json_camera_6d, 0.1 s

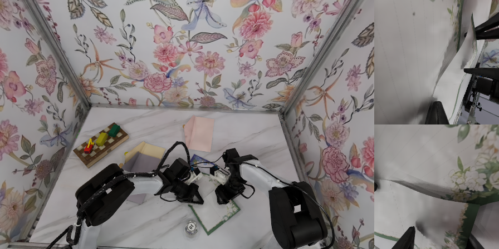R 156 310 828, -20 73 66, 80 -27 54, 56. L 57 323 828, 77 58 28, 53 -33 -78, 0. Camera 861, 1 -62 -78
{"right": {"position": [0.156, 0.310, 0.828], "rotation": [-0.570, -0.632, 0.525, 0.797, -0.269, 0.542], "gripper": 0.056}, "left": {"position": [0.057, 0.323, 0.828], "rotation": [0.362, -0.745, 0.561, 0.531, -0.330, -0.780], "gripper": 0.000}}

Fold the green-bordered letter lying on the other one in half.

{"right": {"position": [0.140, 0.306, 0.802], "rotation": [-0.571, -0.635, 0.520, 0.782, -0.228, 0.581], "gripper": 0.055}, "left": {"position": [0.046, 0.334, 0.840], "rotation": [0.338, -0.730, 0.594, 0.593, -0.325, -0.737], "gripper": 0.000}}
